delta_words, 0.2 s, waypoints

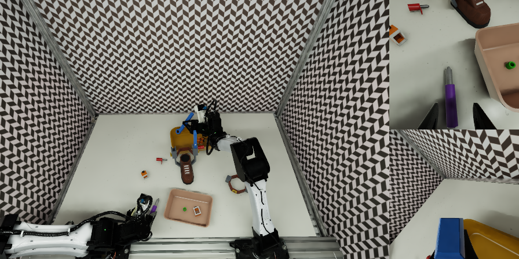R -53 755 661, -82 20 54, 54 60 59, 12. L -192 831 242, 32 67 67, 91 -3 -41, 41. Camera 892, -1 77 63, 100 1 0

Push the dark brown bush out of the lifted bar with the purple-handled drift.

R left 4 down 4 near 5 ccw 2 tipleft 1 close 12 L left 5 up 4 away 5 tipaway 3 ccw 5 close 1
